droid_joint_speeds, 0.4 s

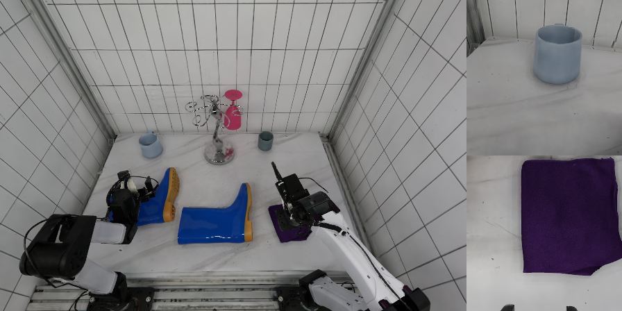R joints 24 61 56 -68 9 10, 206 -246 159, 33 -4 -94, 19 -98 11, 29. L joints -4 90 18 58 -14 -5, 386 323 116, 95 19 -23, 20 -98 4, 93. Camera -122 -60 882, 64 0 -77, -1 -100 0

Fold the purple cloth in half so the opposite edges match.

[0.26, 0.27, -0.38, 0.53, 0.34, 0.15, 0.63, 0.00, 0.00, 0.00, 0.00, 0.00, 0.00, 0.00]
